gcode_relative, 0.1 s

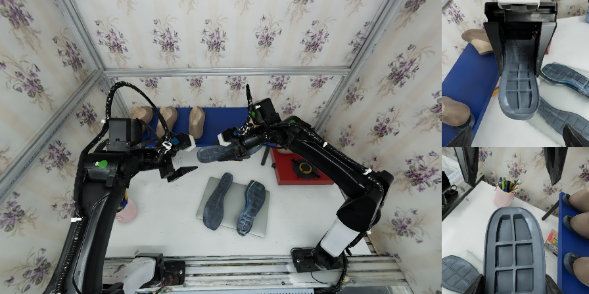R 293 54 327, -3 89 -46, 92 20 34, 52. L 255 148 366, 40 -78 -48, -90 -25 -35, 82. Camera -74 83 789, 64 -6 -76, -8 -100 1

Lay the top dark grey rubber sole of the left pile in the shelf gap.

T1 G91 G1 X-0.2 Y-0.4 Z-1.9 A-0.2 B0.3 C-0.1 S11.2
T2 G91 G1 X2.0 Y-5.7 Z-2.8 A-0.2 B-0.6 C0.1 S81.0
